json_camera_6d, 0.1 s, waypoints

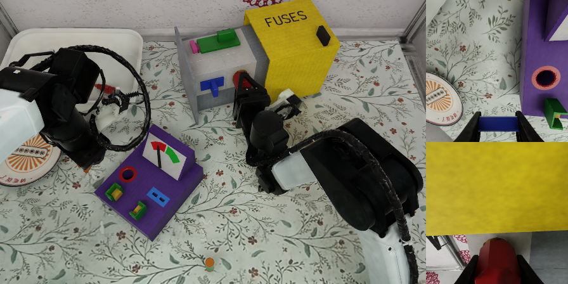R 70 -135 766, -20 -87 46, -7 48 88, 38. L -243 21 656, -6 35 93, 78 60 -18, 36. Camera 708, 0 -49 -87
{"right": {"position": [0.070, -0.135, 0.766], "rotation": [0.978, -0.142, 0.154, -0.068, 0.479, 0.875], "gripper": 0.038}, "left": {"position": [-0.243, 0.021, 0.656], "rotation": [0.628, -0.715, 0.307, 0.776, 0.604, -0.181], "gripper": 0.036}}

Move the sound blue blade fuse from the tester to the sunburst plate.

{"right": {"position": [0.069, -0.139, 0.766], "rotation": [0.902, 0.035, 0.431, -0.380, 0.540, 0.751], "gripper": 0.000}, "left": {"position": [-0.281, 0.064, 0.718], "rotation": [0.675, -0.505, 0.538, 0.720, 0.612, -0.328], "gripper": 0.000}}
